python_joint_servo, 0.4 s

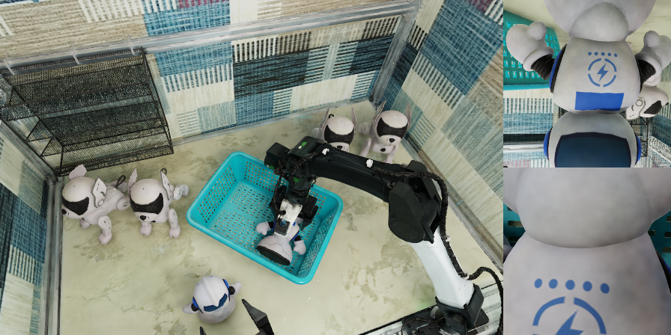R joints 31 135 116 -76 -16 -105, 348 -40 31, -24 19 -95, 70 71 -4, 74. L joints -93 73 38 -87 -64 52, 147 196 146, 90 19 -39, -22 97 -4, 91. Camera 35 182 823, 54 -19 -82, -32 -95 1
right.servo_j([0.549, 2.361, 2.024, -1.332, -0.277, -1.834])
right.gripper.move(0.074)
left.servo_j([-1.626, 1.270, 0.665, -1.516, -1.111, 0.913])
left.gripper.move(0.091)

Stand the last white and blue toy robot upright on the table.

right.servo_j([0.549, 2.343, 2.131, -1.452, -0.282, -1.835])
right.gripper.move(0.034)
left.gripper.move(0.092)
